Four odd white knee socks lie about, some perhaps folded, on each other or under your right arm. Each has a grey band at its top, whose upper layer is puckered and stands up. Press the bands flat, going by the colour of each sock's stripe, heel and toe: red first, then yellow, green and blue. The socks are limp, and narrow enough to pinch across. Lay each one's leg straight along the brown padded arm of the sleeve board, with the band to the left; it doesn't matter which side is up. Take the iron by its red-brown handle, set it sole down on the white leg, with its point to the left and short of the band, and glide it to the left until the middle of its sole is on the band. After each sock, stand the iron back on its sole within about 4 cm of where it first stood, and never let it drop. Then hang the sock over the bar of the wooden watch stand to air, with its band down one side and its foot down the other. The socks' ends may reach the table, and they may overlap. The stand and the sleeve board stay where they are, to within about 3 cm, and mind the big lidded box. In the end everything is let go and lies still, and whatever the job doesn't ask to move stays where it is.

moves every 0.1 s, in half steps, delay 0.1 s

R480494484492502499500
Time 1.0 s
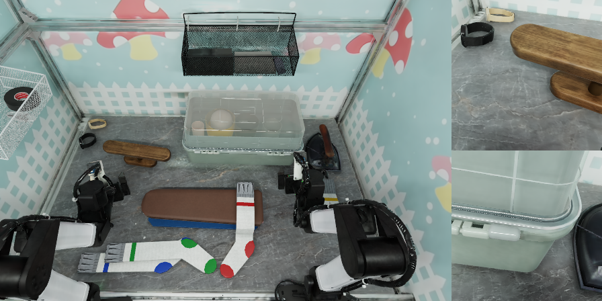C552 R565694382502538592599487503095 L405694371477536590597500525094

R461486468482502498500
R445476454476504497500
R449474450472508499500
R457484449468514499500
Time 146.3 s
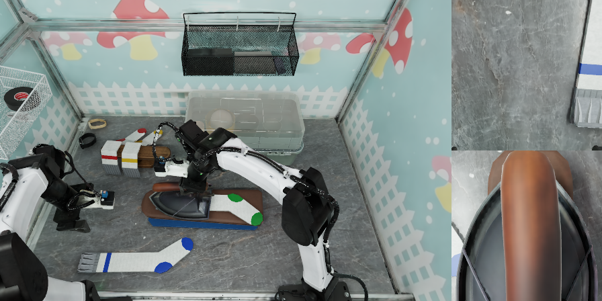C552 R475679351457590499506504600028 L407687332517599500509498400083

R596460482504498504490
R593470476502496504490
R590476469500494504490
R586476469499492506490
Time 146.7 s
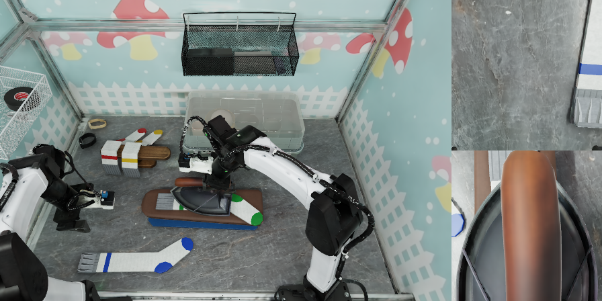C552 R491676353457590504510501599028 L407687332517599500509498400083

R584476471499492506490
R584476469497492506490
R586480467495496506490
R586484465493498505490
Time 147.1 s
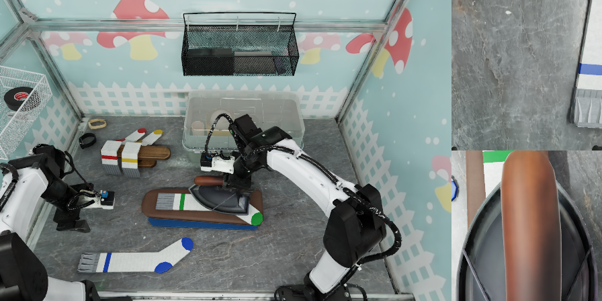C552 R505675354457590507512498599028 L407687332517599500509498400083

R586488465491504505490
R584490465490508503490
R580492466489514505490
R578494470489520507490
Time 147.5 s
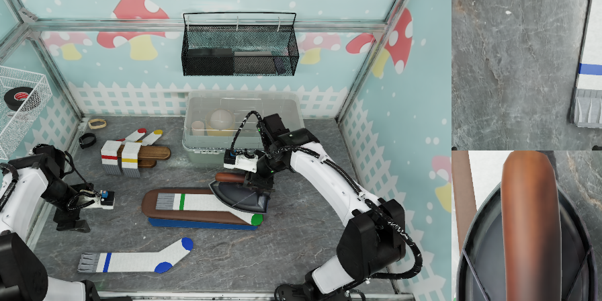C552 R521674355458590512521496598028 L407687332517599500509498400083

R575496472489524507490
R575498476487528507490
R573498478487530507490
R573500479487532509490
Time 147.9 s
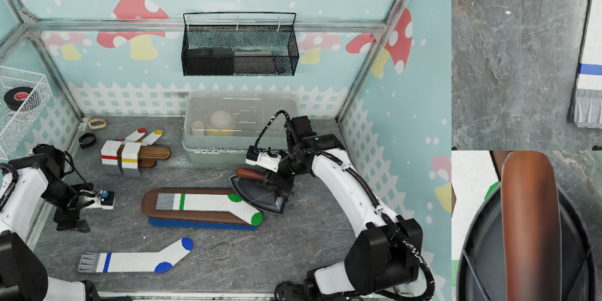C552 R538673356461590521539495592028 L407687332517599500509498400083

R572500481489534509490
R572502481487534509490
R570502483489536511490
R568502485489536511490
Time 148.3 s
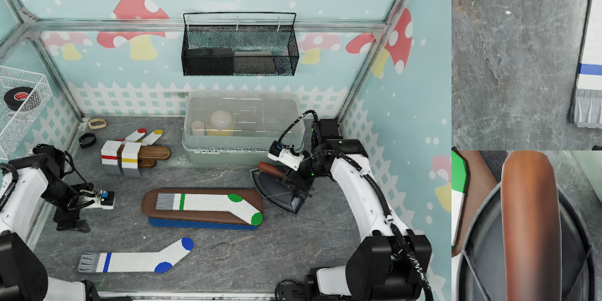C552 R551673357466590528556495583028 L407687332517599500509498400083

R568504487489536511490
R565502491491536511490
R565502493491536511490
R565502495493536511490
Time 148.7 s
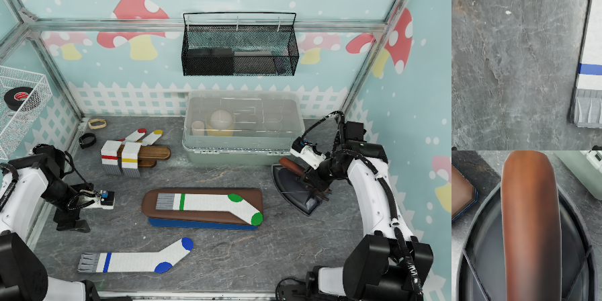C552 R565673358472590535572496569028 L407687332517599500509498400083

R566504499493536511490
R568504503495536510490
R569504513495538510490
R572506524495538510490
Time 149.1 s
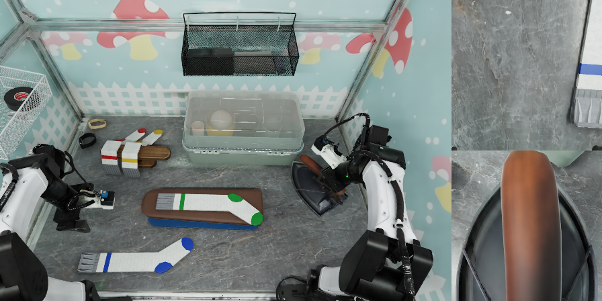C552 R579673358479589540585497552028 L407687332517599500509498400083

R572510540495540508490
R573508554497540506490
R569502572500540502490
R566498583504540500490
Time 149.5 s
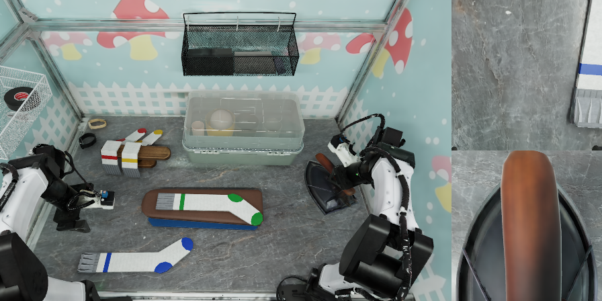C552 R589677361484590540594502534028 L407687332517599500509498400083

R558498595504538500490
R552500598504538498490
R542502601502534498490 L527498509500500498500
R531504602502532496490 L552494518500502496500
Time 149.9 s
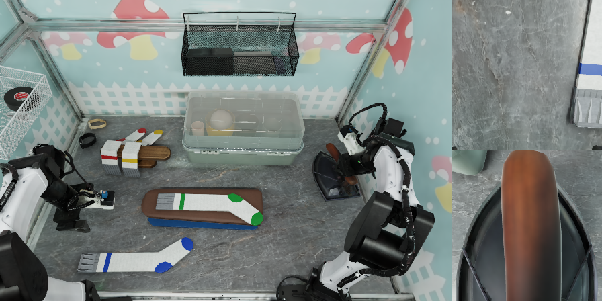C552 R597679373490590542599503517028 L407687332517599500509498400083

R523502605502530496490 L576492526500504496500
R521500607502530496490 L585490533500502496500
R525498607505530494490 L582486539502500496500
R531498608505530492490 L580482545505496494500
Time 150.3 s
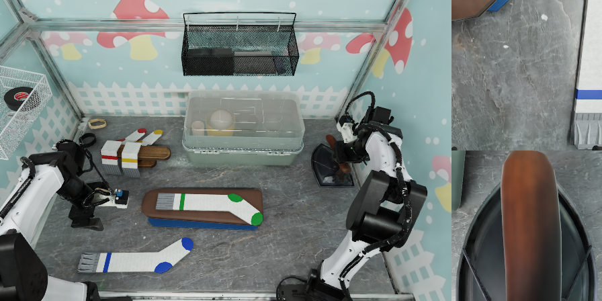C552 R599684388494591540600505504028 L419687334519598496503495400083

R533502604505528490490 L582482545507496495500
R534508600505526488490 L584482545505496494500
R529520591505520488490 L586482543505498494500
R525530585505516488490 L586482543505498494500
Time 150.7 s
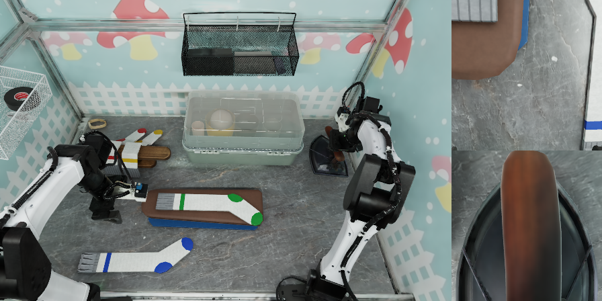C552 R601688400497592540600505495028 L430686339520598496500495400083

R522538573505512488490 L586482543507498495500
R521540565507510489490 L586482543507498495500
R519528548507508487490 L588482543505498492500
R520514538509508487490 L588482541505498492500
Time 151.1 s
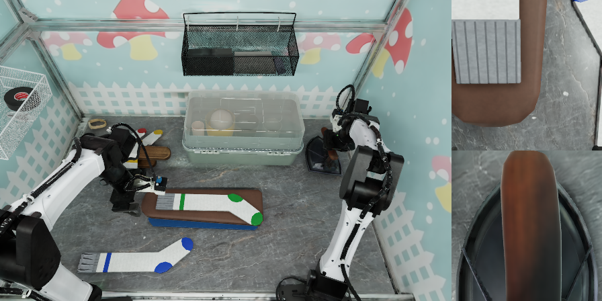C552 R601699408497592538600506492028 L445685344522598495497496400083

R521516530507508487490 L584482539505498492500
R520528522503508488490 L583484537505498494500
R517538512495506489490 L561484529505498494500
R514548503489506491490 L542488521505498494500
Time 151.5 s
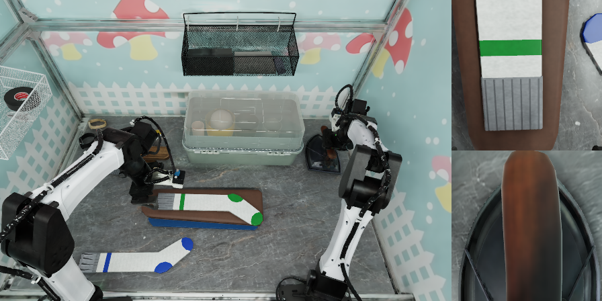C552 R602700410498591541599506492028 L456684349523597495496496400083

R514546501489506491490 L521490512504496496500
R514546501489506491490 L515488512504498496500
R514546501491506491514 L515490512
R514546501491506491513 L515490512
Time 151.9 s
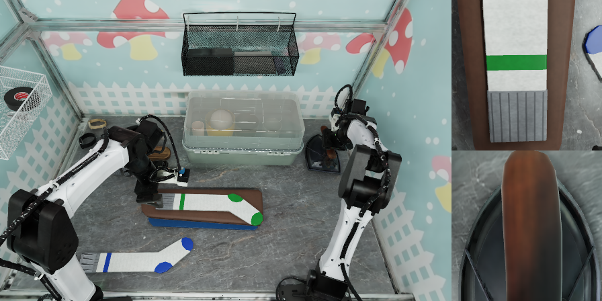C552 R601700410499591541600505492028 L457684349524597495497496400083

R514546501491506491532 L515490512
R511570469475508493521 L513492509
R503570436458510498513 L509494507
R499546430456508499500 L504498504
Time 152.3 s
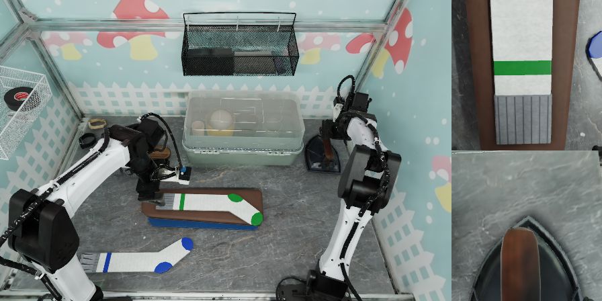C552 R603692419503584554600502493060 L459683350525597497497497400083

R499514432458506502500
R498490439464506502500
R498490441466504502500
R493506435463504504500
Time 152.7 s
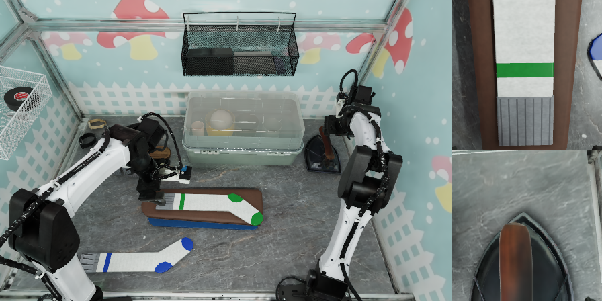C552 R604685419504585552600500491062 L459682351525597497497498400083

R493526435461504504500
R493530437463502504505
R494532441464502502505
R494532443466502502500
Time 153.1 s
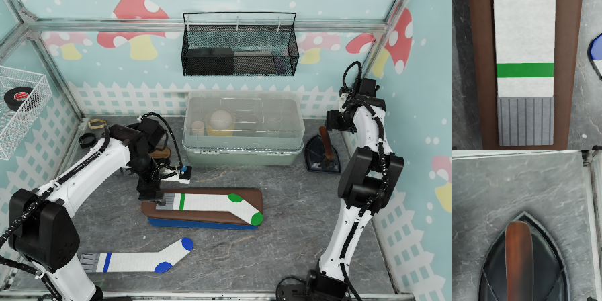C552 R604679417504586550600501491065 L459682351525597497497498400083

R496534447466502502500
R496540447466502502500
R497542447466502502500
R497548449466502502500
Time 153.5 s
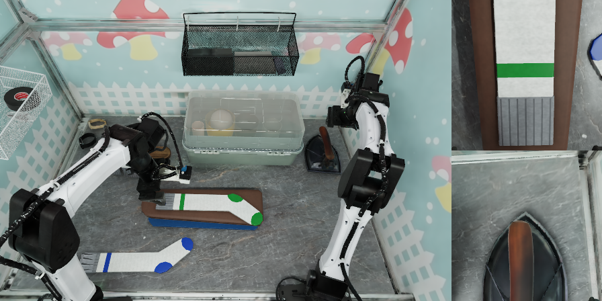C552 R603674417504586551600501491066 L459682351525597497497498400083

R497550449466502502500
R499556452466502502500
R499562452466502502500
R499568454466502502500
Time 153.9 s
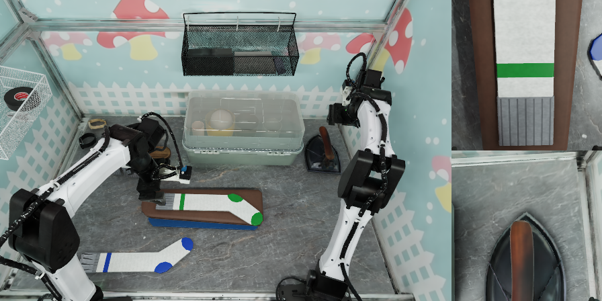C552 R603671416504586550600501491066 L459682351525597497497498400083

R499570454466502502500
R501568454466502502500
R501568456466502502500
R498562458468502503500
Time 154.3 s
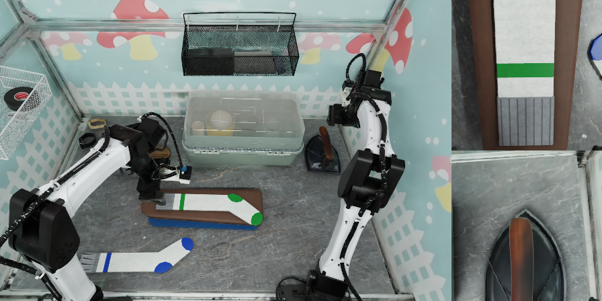C552 R603674415504588548600501490066 L459682351525597497497498400083

R498542464476500501500
R495516471486500501500
R496502481492500501500
R495498487
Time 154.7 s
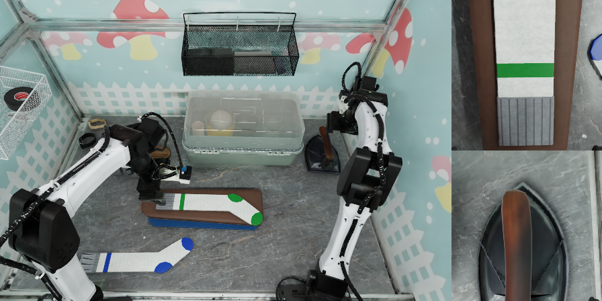C552 R603680411504592538599500490066 L459682351525597497497498400083

R497496492
R498494498
R500492502
R500492504
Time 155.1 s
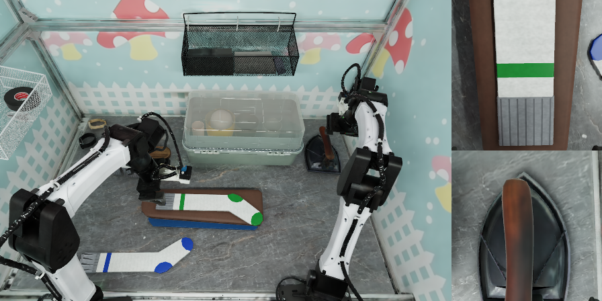C552 R603681410504593535599500490066 L459682351525597497497498400083

R500492502
R500492502
R500492502
R500492502
R500492502
R500492502
R500492502
R500494502
R500494502
R500494502
R500494502 L514518499
R500494502 L530534499500498498500
R500494502 L544554501500498496494
R500496502 L553570497496498496494
L548576499496496496495
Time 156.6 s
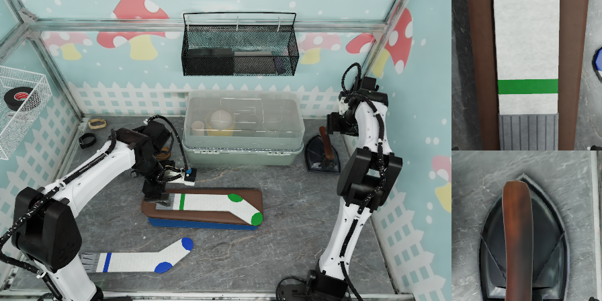C552 R603680410504593536599500490066 L463686351526597498496499400080

L546574503498496496500
L530560501500496496500
L518548502
L508538501
